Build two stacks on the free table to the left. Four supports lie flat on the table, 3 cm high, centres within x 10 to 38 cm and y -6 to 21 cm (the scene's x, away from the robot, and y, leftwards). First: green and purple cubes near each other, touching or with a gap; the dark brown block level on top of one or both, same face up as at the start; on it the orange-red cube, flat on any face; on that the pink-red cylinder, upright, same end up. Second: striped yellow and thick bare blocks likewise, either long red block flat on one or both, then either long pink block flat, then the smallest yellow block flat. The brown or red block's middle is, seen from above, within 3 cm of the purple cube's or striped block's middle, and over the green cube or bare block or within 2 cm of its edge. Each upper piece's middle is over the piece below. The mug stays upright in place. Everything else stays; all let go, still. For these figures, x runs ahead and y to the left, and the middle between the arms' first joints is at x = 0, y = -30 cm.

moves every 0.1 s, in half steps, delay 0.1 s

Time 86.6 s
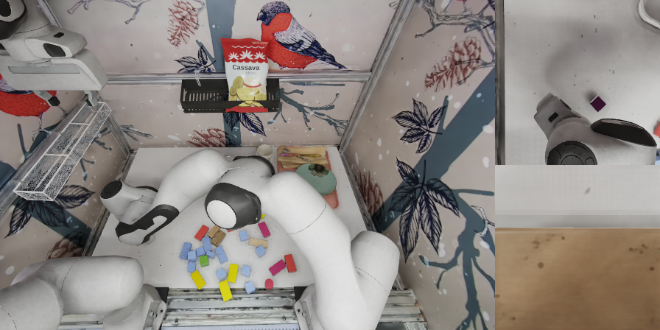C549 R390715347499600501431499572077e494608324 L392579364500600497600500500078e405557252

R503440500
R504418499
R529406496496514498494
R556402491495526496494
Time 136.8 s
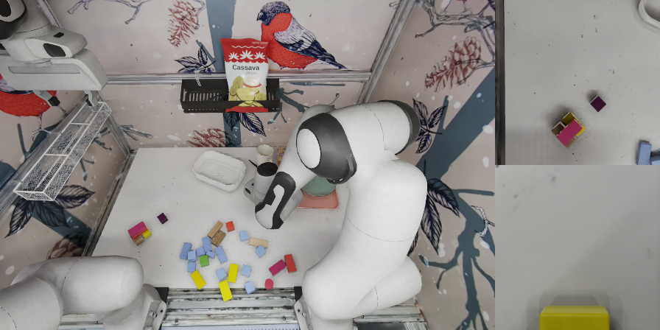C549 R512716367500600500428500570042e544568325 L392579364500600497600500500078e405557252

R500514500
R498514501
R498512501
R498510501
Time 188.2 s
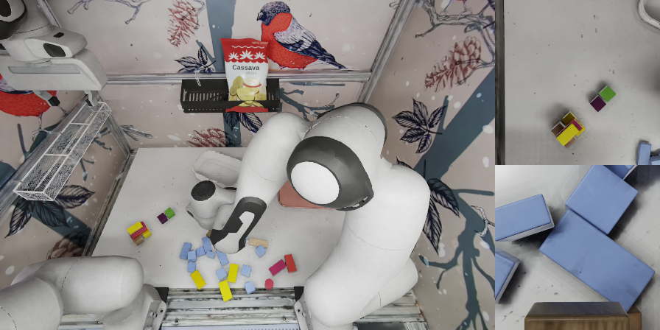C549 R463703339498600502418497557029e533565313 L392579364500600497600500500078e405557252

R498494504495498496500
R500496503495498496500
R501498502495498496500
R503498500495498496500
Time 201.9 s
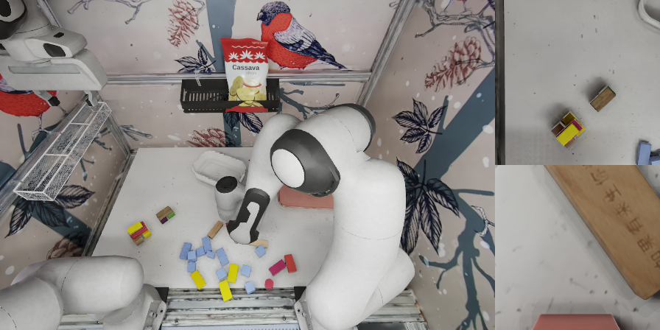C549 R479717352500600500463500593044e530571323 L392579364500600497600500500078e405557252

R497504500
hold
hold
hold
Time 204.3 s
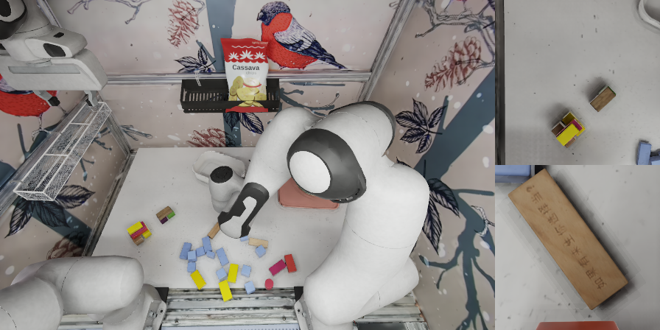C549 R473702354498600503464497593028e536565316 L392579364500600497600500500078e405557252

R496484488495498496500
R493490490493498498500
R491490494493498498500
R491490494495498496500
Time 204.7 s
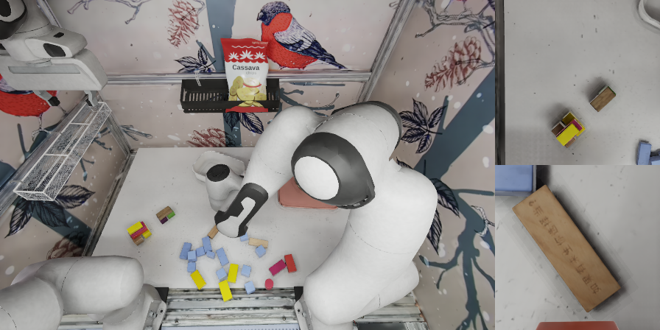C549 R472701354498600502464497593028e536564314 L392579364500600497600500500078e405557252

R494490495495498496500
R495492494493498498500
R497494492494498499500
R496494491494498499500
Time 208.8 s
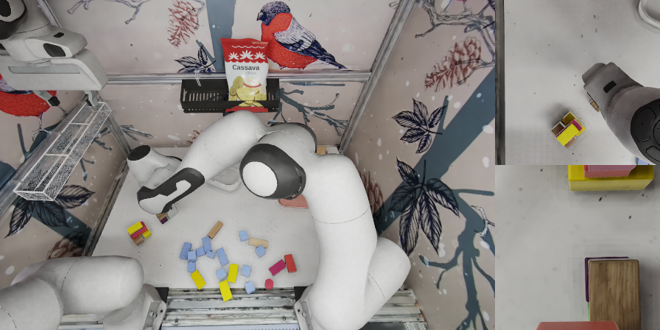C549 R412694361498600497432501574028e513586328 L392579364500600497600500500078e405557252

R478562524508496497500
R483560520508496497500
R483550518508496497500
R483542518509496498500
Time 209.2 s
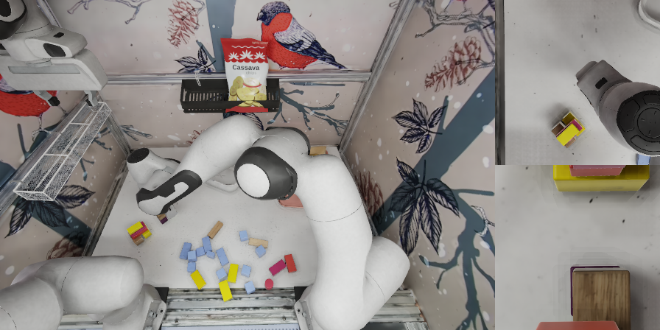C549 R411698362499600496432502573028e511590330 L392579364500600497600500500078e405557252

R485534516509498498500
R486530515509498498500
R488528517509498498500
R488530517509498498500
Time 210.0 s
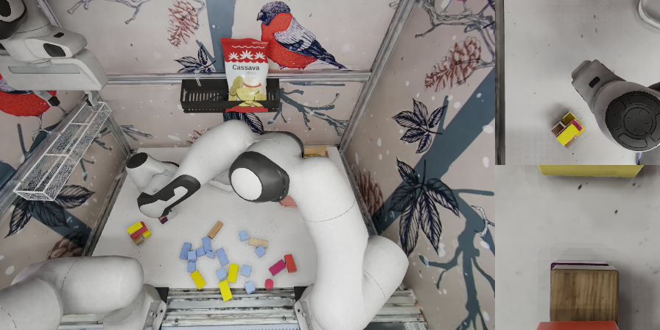C549 R409704364500600500429500571028e507594331 L392579364500600497600500500078e405557252

R498510501
R500504503
R501502502
hold
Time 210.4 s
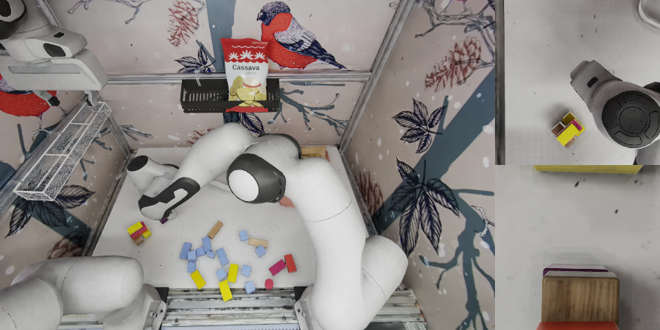C549 R409706364500600500429500571028e507596331 L392579364500600497600500500078e405557252

R502500499
hold
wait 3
R503500500500504500531
R504500499500502500531
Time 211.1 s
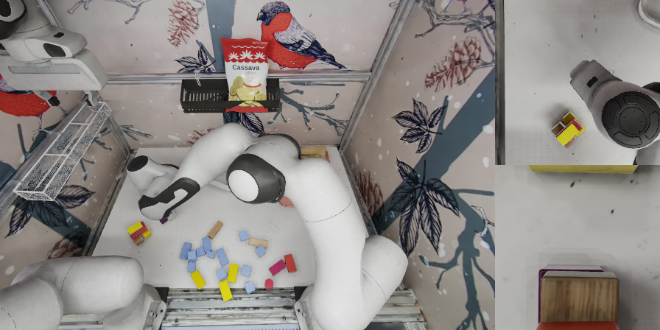C549 R409706364500600500430500572036e507596331 L392579364500600497600500500078e405557252

R504500499500502500522
hold
R502498499
R503496498
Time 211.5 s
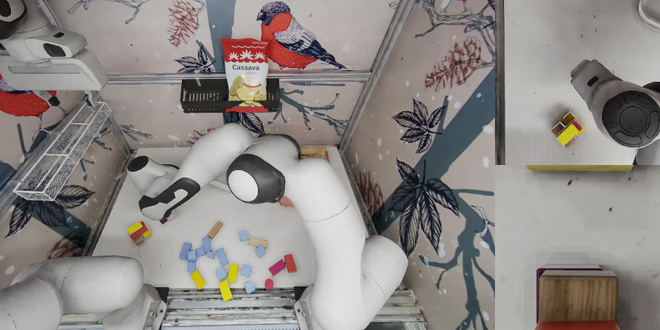C549 R409706364500600500431500572058e507596331 L392579364500600497600500500078e405557252

R503496498
R503496498
R503496498
R503482498
R503466498
R503430498
R506398495
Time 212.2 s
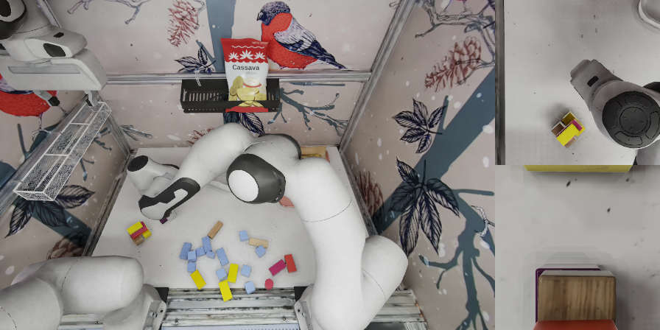C549 R408704365499600501431499572058e507594330 L392579364500600497600500500078e405557252

R533398477501506494494
R560410460503510490494
R583430445502514486491
R598456434504518485500
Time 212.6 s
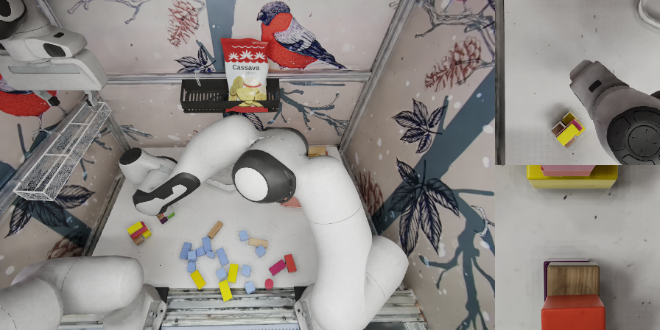C549 R411692363501600505433496574049e511586326 L392579364500600497600500500078e405557252

R605472430504520482500
R607482429506520481500
R587486447504516485500
R585488451506514485500
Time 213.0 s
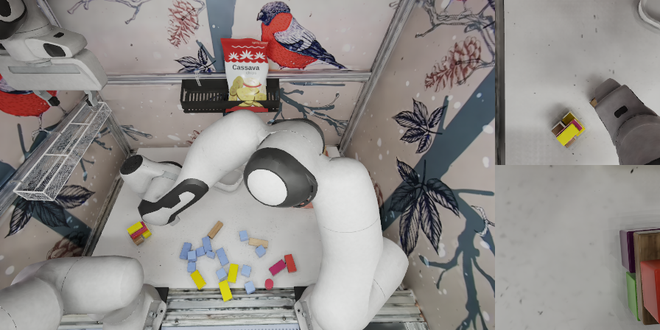C549 R423690353509599508440499580045e516577320 L392579364500600497600500500078e405557252

R584486449506516485500
R591488444510518483500
R577486452509514486500
R578484451509514486500
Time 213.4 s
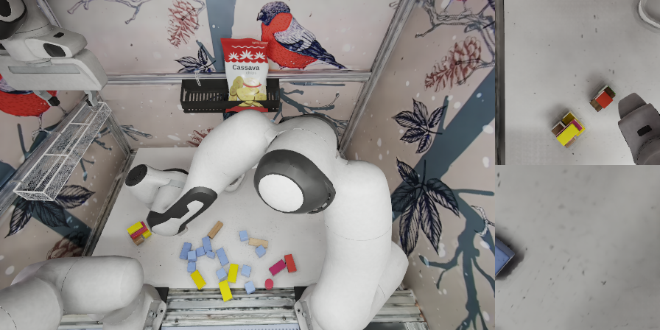C549 R434690346515598510446500584045e520571314 L392579364500600497600500500078e405557252

R581482451510514483500
R590484447511516482500
R576484455510512483500
R578484454508514484500
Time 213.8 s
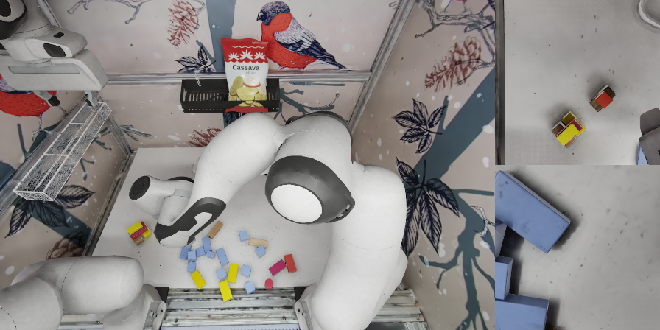C549 R444690338523597512453500588045e523567309 L392579364500600497600500500078e405557252

R581482451510514483500
R587484447508516481500
R572484453506514485500
R573482447505514484500
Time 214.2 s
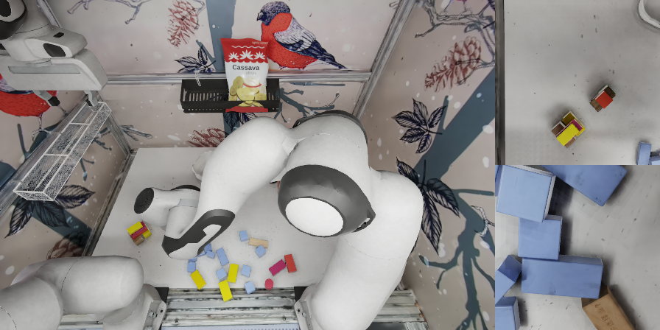C549 R454690332531594515459499591045e526564303 L392579364500600497600500500078e405557252

R577482442505516484500
R585482436504520482500
R569482443501516484500
R573480440501518484500
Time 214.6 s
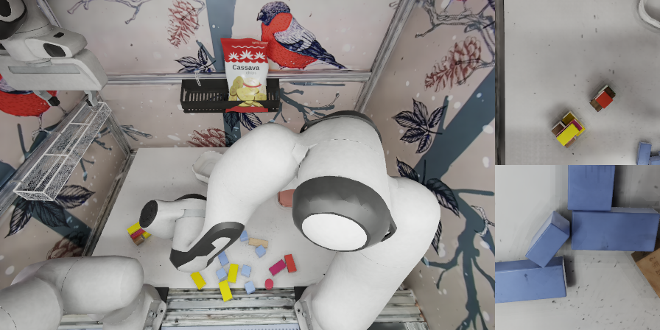C549 R464690326539591517465498594045e529561298 L392579364500600497600500500078e405557252

R576480438501518484500
R584482432501520482500
R569482443501516484500
R570482440501518484500
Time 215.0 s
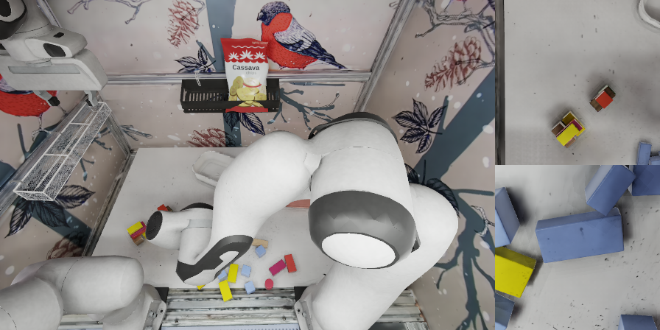C549 R475690319547587516472498596045e532559293 L392579364500600497600500500078e405557252

R573482437501520484500
R581482431500520483500
R568482441499516486500
R570480440499516486500
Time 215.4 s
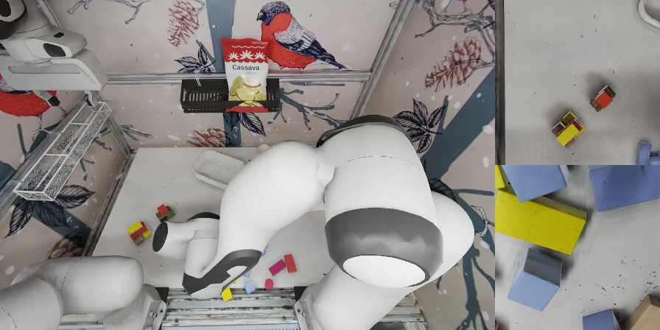C549 R485690311554583513479498598045e535557289 L392579364500600497600500500078e405557252

R568480441499518486500
R565482441499518486500
R559482445498516487500
R548484454497512490500
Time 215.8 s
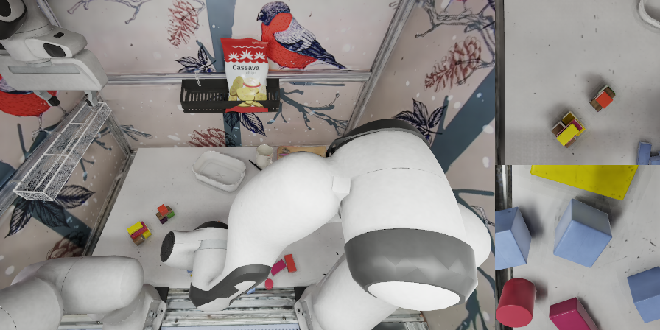C549 R494689305561579510486498599045e538556285 L392579364500600497600500500078e405557252

R537484459497512492500
R531484464497510492500
R526484465495510494500
R523484468496508495500
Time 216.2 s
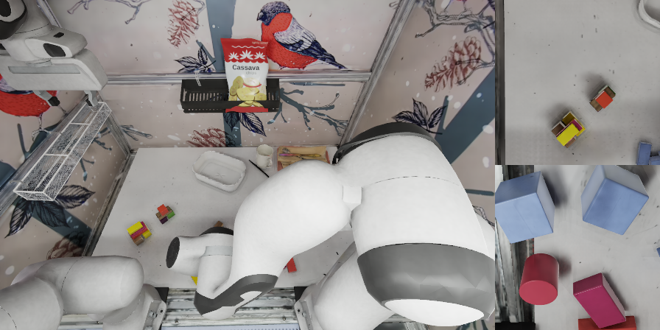C549 R499689302564577509489498599045e540556282 L392579364500600497600500500078e405557252

R522484469496508495500
R522484469496508495500
R522484469496508495500
R517484470496508495500
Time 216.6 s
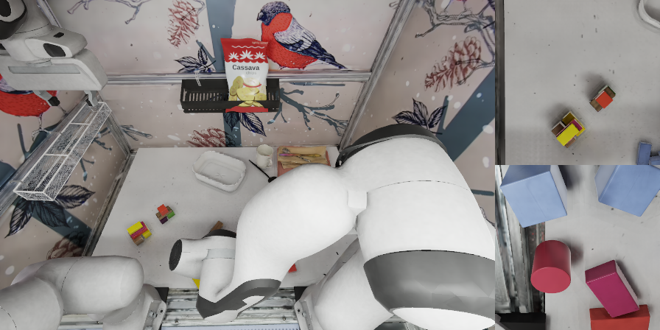C549 R502689300565575508491498600045e541556281 L392579364500600497600500500078e405557252

R511484474495506496500
R506484478496506498500
R504484479494504499500
R503484480494504499500
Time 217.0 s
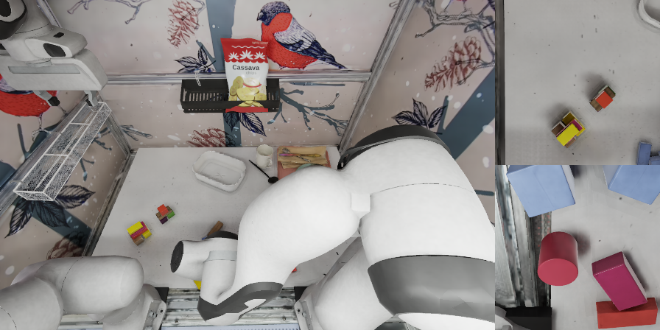C549 R503689299566575507492497600045e542556280 L392579364500600497600500500078e405557252

R503484480494504499500
R502486483
R500490490
R502494496
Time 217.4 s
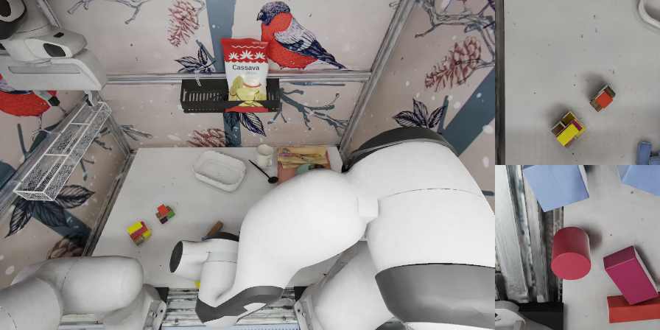C549 R503687297566575505494498600045e543555279 L392579364500600497600500500078e405557252

hold
hold
hold
hold
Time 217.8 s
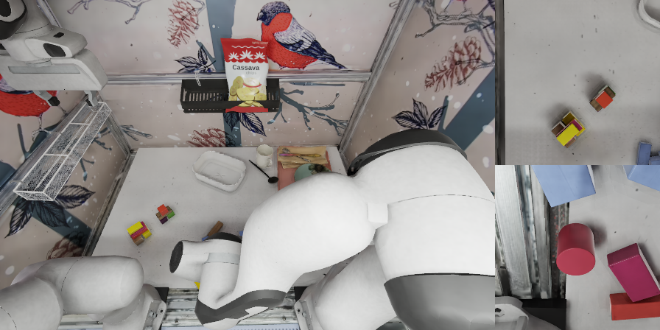C549 R503687297566575505493499600045e544555278 L392579364500600497600500500078e405557252

R498504501
R498502501
R497502502
R497502502
R497502502
R497502502
R510518503499502506500
R522534503500502510500
R540558503498500517500
R555574503498500521500
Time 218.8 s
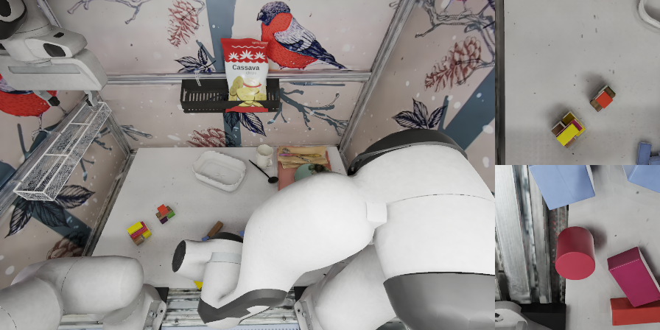C549 R506691297562578504494500600045e544555278 L392579364500600497600500500078e405557252

R556570505498500521500
R552574506499500518500
R540572507499498516500
R528562507500498513500
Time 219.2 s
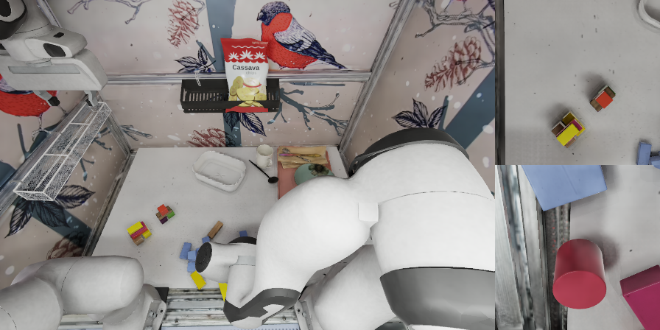C549 R513701298554584503494500600045e543555280 L392579364500600497600500500078e405557252

R518562504500498507500
R507560500
R502552496
R497540492
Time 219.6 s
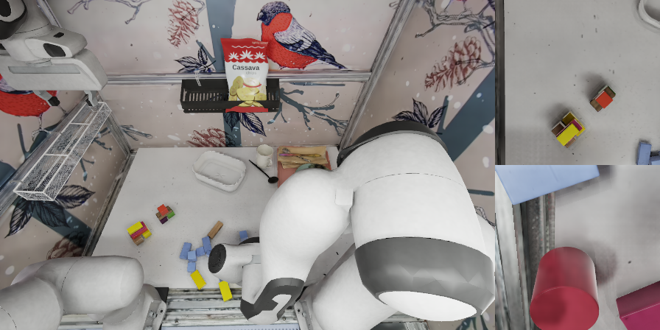C549 R516707298553585504493500600045e539556285 L392579364500600497600500500078e405557252

R494528492
R490518497
R488512501
R490510503
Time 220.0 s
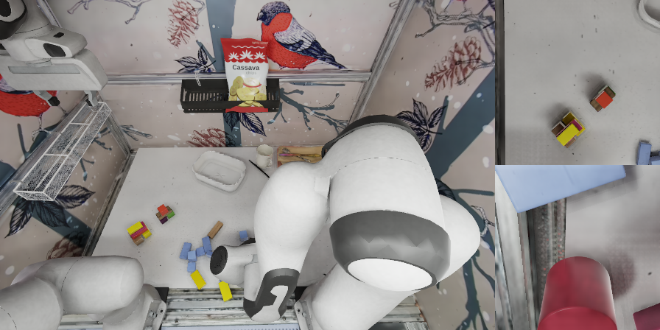C549 R516709297553585502494501600045e536557289 L392579364500600497600500500078e405557252

R490510503
R493510500
R496510498
R498516497
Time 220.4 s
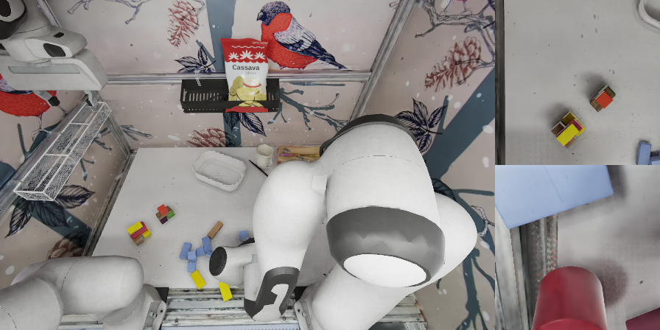C549 R515710298552585504494499600045e534558291 L392579364500600497600500500078e405557252

R499520498
R499516498
R499516498
R499516498
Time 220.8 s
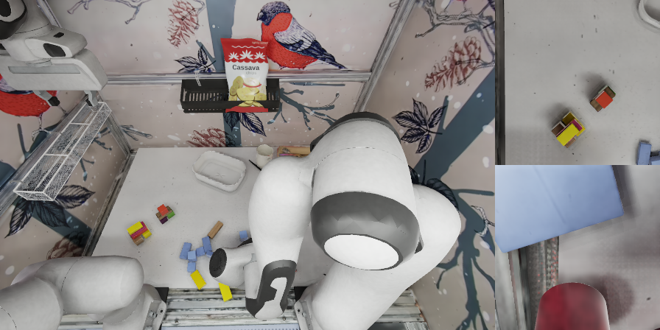C549 R515712298553585503494500600045e531559295 L392579364500600497600500500078e405557252

R498510501
R500510500
R500510500
R498508501
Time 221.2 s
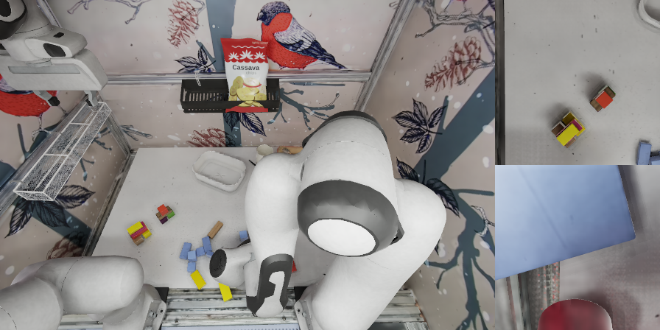C549 R515714298553585503494500600045e529561298 L392579364500600497600500500078e405557252

R500508500
R498506501
hold
hold
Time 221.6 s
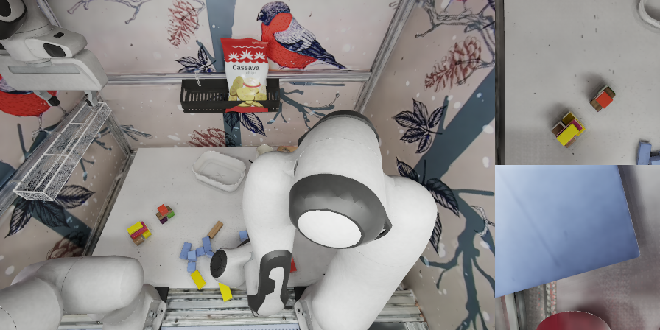C549 R515716298553585502495500600045e528562300 L392579364500600497600500500078e405557252

hold
R497496500
R500496500
R500496500
R500496500
R500496500
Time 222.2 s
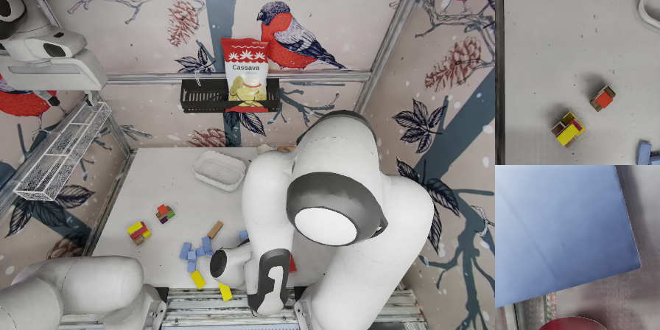C549 R515716298553585502494501600045e527562301 L392579364500600497600500500078e405557252

R500496500
R501496502
R501496504
R501496504
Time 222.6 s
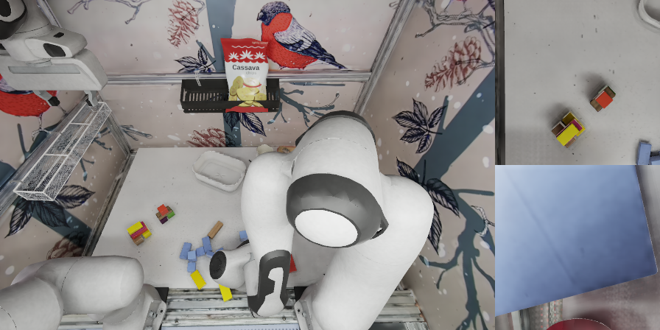C549 R515716297553585503494500600045e527562301 L392579364500600497600500500078e405557252

R501496504
R500496503
R501496502
R503496500
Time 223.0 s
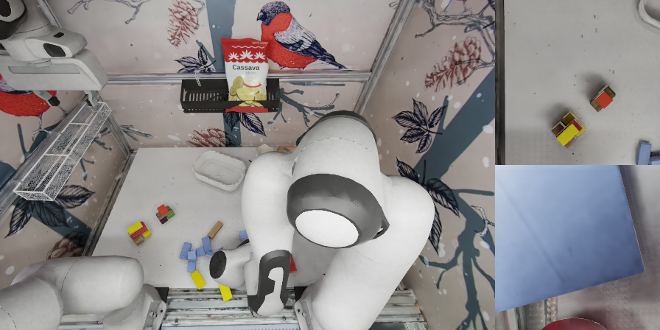C549 R514716298552585503494500600045e527562300 L392579364500600497600500500078e405557252

R503498500500500500494
R504498499500500500494
R506500498499500498487
R505500496499500498487
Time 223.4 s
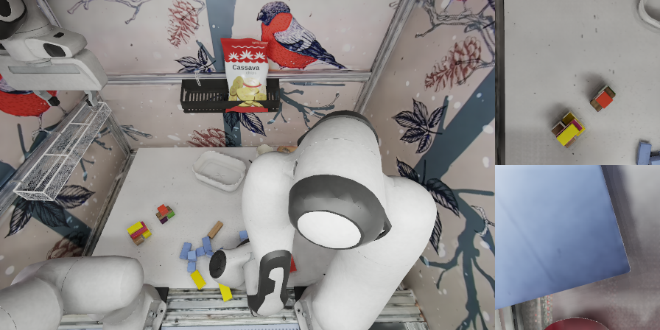C549 R514716298552585504494499600036e527562300 L392579364500600497600500500078e405557252

R503500498499500498487
R502500499500500500487
R502500499500500500494
R502500499500500500494
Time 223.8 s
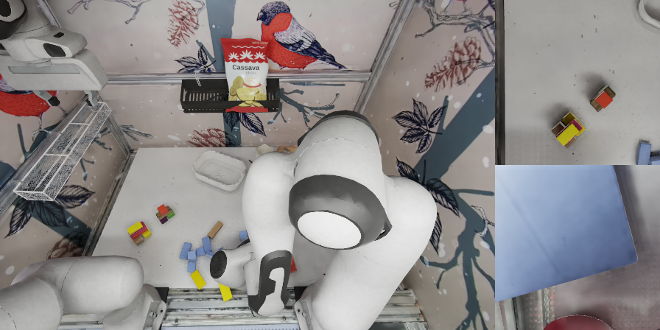C549 R515716298552585504494499600029e528562300 L392579364500600497600500500078e405557252

R500488500500500500494
R499474498500500500504
R499454498
R500436500
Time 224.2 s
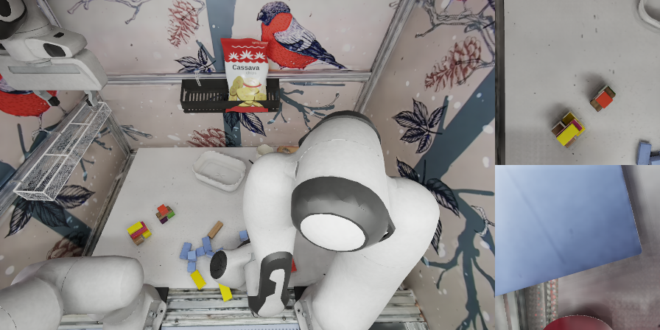C549 R514714297553585503495500600029e530560296 L392579364500600497600500500078e405557252

R492416513
R485404524
R480422527
R481446522
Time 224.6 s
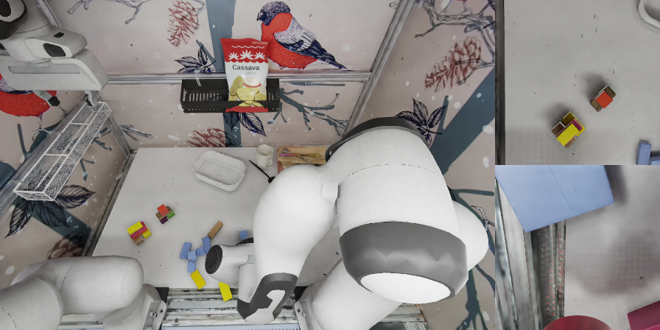C549 R512702300553585505494498600029e540556283 L392579364500600497600500500078e405557252

R484470512
R487488502
R486494498492500499500
R483494498490502497500
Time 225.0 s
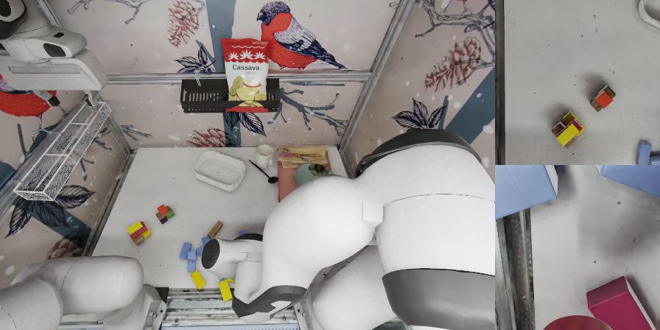C549 R511699302551585507493496600029e545555277 L392579364500600497600500500078e405557252

R483494498490502497500
R485496496492502496500
R488496497492502499500
R489498496492502499500
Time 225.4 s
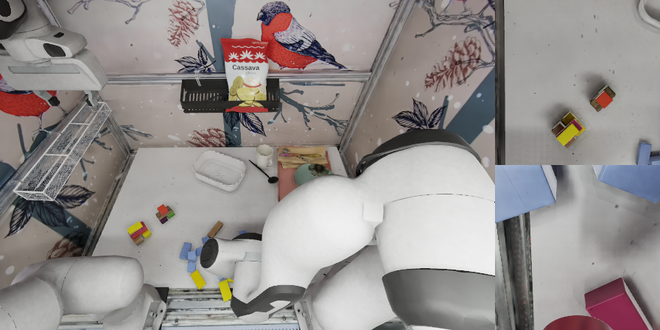C549 R510699302552585507493496600029e545555277 L392579364500600497600500500078e405557252

R489498496492502499500
R489498496492502499500
R490498497493502498500
R493500498495502496500
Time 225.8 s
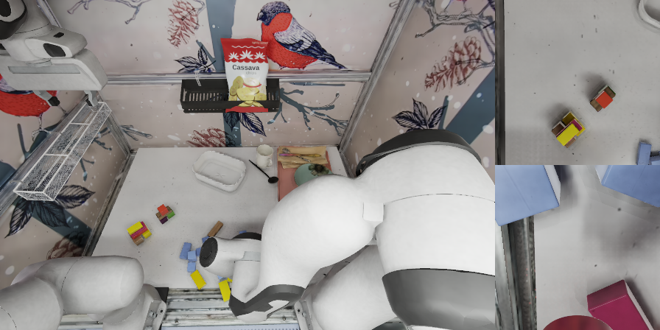C549 R509698302552585506493498600029e545555278 L392579364500600497600500500078e405557252

R496502498
R499506498
R500506497
R499506496
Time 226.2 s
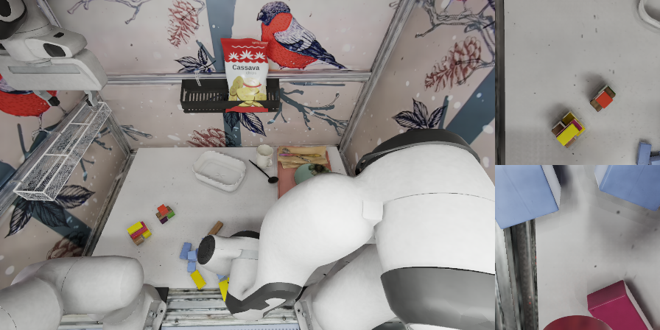C549 R509698302553585504494499600029e544555278 L392579364500600497600500500078e405557252

R499506496
R499502498
hold
hold
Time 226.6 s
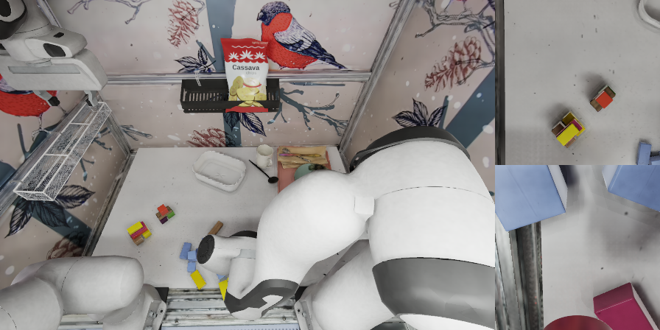C549 R509699301553585503494501600029e543555279 L392579364500600497600500500078e405557252

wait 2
R479496516
R459494529
R434490542
R421490552
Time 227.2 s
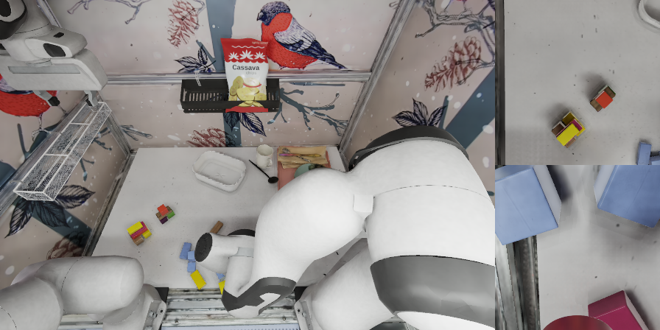C549 R504697303552586503494500600029e542555281 L392579364500600497600500500078e405557252

R415494557
R415498559
R416500561
R416502561
